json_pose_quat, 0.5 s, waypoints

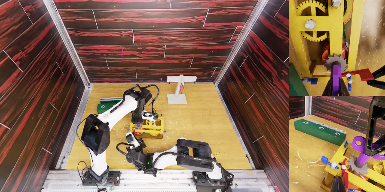R 210 134 104, 94 29 -18, 33 -91 25, 0. L 281 103 141, 0 -1 -100, -100 7 0, 6. Camera -124 62 885, 63 0 -77, 0 -100 -1
{"right": {"position": [0.210, 0.134, 0.104], "rotation": [0.012, -0.738, -0.210, -0.641], "gripper": 0.000}, "left": {"position": [0.281, 0.103, 0.141], "rotation": [0.001, 0.681, -0.733, 0.004], "gripper": 0.006}}

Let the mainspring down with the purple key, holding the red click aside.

{"right": {"position": [0.210, 0.132, 0.102], "rotation": [0.006, -0.738, -0.209, -0.642]}, "left": {"rotation": [0.000, 0.680, -0.734, 0.004], "gripper": 0.000}}
